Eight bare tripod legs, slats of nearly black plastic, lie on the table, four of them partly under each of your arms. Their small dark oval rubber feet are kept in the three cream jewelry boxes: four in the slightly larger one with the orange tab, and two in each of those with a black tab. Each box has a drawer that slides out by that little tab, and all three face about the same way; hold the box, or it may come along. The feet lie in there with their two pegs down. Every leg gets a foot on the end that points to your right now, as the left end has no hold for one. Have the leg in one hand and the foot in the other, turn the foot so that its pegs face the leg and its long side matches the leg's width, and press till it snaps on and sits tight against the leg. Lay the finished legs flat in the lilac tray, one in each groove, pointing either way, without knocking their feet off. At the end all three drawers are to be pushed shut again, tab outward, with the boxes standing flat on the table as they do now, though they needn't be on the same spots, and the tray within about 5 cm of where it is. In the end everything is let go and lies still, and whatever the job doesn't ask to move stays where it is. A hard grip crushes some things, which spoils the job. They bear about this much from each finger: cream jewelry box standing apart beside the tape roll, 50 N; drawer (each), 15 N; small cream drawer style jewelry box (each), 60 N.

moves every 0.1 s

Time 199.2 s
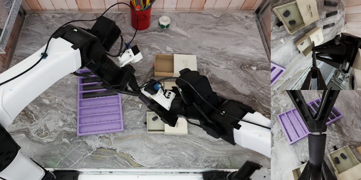C566 R503647299433567532545504589020 L500634305569568475563427473011

L501503499
L501503499
L501503499
L501503499
L501502499
L501502500
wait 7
L500503499
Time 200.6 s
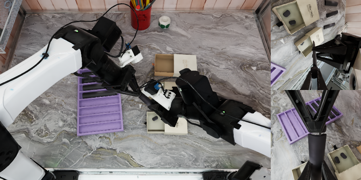C566 R503647299433567532546504589020 L501635305569568475563427473011

L501504499
L501505499
L502507498
L503508498
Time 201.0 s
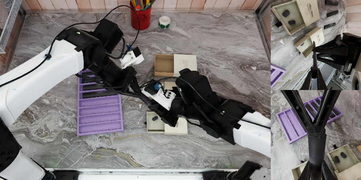C566 R503648299434568531546504589020 L501636305569568475562427472011

R498497500 L504508497
R497495501 L503505498
R496494502 L502504498
R495493502502499503490 L499500500
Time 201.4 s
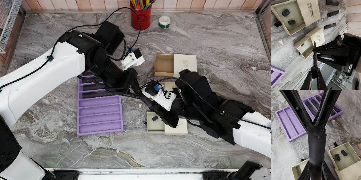C566 R504649298435569531546504588020 L502637304569568475563427473011

R495493502502499503490 L498497501
R495493502502499503490 L496495501
R495493502502499503490 L495493502
R495493502502499503490 L495493502
R496494501 L495494501
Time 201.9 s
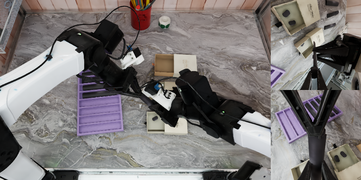C566 R503649299434568532546503588020 L502636305569568475563427473011

R497496500 L496496501
R498496500 L497497500
R498497500 L497497501
R498497500 L497497501
R498497500 L497497501
R498497500 L497497501
R499497500 L497498501500500500523
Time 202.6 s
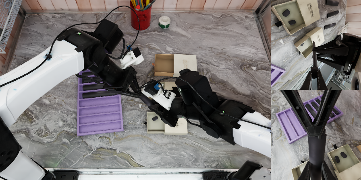C566 R503648299433567532546504589020 L501636305569568475563427473013

R499497500 L497497501500500500523
L497498501500500500518
R510514496496502493490 L497497502
R515523494493503490490 L496497502
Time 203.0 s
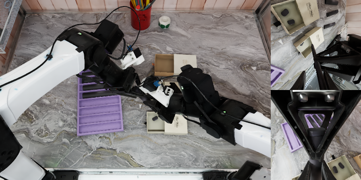C566 R499641300426559534543502590020 L502636304569568474562427473032

R515524494493503490490 L497497502
R515523494493503490490 L498497502
R513522494493503491490 L498497502
R512520494494502493490 L494493504
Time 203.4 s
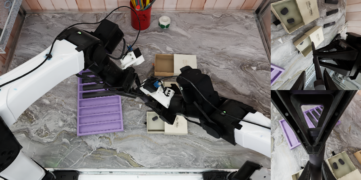C566 R501644300430563534545502590020 L501636304568568473562427473032

R510517494495501494490 L490489506
R509515494496500496490 L483480509
R508516494497500497490 L479475509
R501515492496498494490 L472484506503505502500
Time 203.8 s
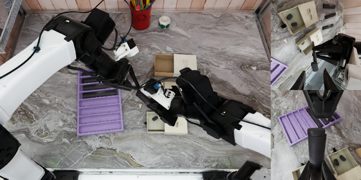C566 R502646299432566532545503589020 L497629308569568477562427471032

R492513490495495491490 L467497502505511504500
R483509490495493488490 L463511498507516507500
R476505489495491487490 L459519498510520509500
R476506489495491486490 L457520498513521510500
